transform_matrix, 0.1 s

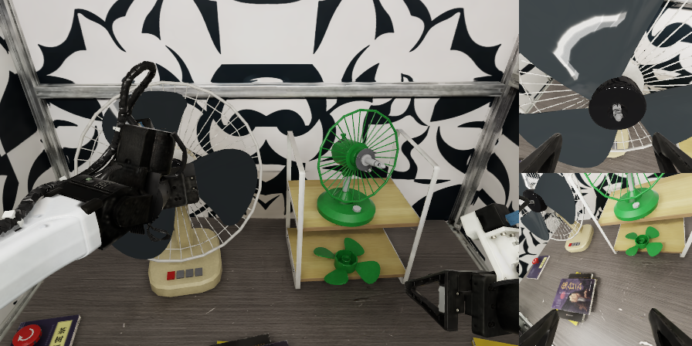R 266 -240 292, 71 48 -51, 33 -87 -36, 90. L 480 190 322, 89 15 -43, 20 -98 6, 90. Camera -52 6 671, 85 0 -52, 0 -100 0
right matrix: 0.624 0.332 0.708 0.266 -0.086 -0.871 0.484 -0.240 0.777 -0.363 -0.514 0.292; gripper: 0.090
left matrix: 0.415 0.199 0.888 0.480 0.141 -0.978 0.154 0.190 0.899 0.061 -0.434 0.322; gripper: 0.090

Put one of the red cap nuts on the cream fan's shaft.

right matrix: 0.623 0.332 0.708 0.266 -0.086 -0.871 0.484 -0.240 0.778 -0.362 -0.514 0.292
left matrix: 0.508 0.224 0.832 0.454 0.184 -0.972 0.149 0.216 0.841 0.077 -0.535 0.304
